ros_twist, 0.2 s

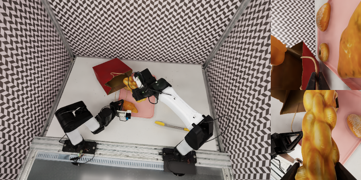R 287 -30 223, 29 39 -87, 54 -82 -19, 59. L 293 74 95, 88 -44 -19, -21 1 -98, 4. Camera -130 -41 975, 51 3 -86, 8 -100 1

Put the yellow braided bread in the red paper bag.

right_twist: {linear: {x: 0.008, y: 0.023, z: 0.018}, angular: {x: 0.00, y: 0.08, z: 0.03}}
right_gripper: {position: 0.030}
left_twist: {linear: {x: 0.001, y: 0.003, z: 0.000}, angular: {x: 0.01, y: -0.03, z: 0.04}}
left_gripper: {position: 0.001}
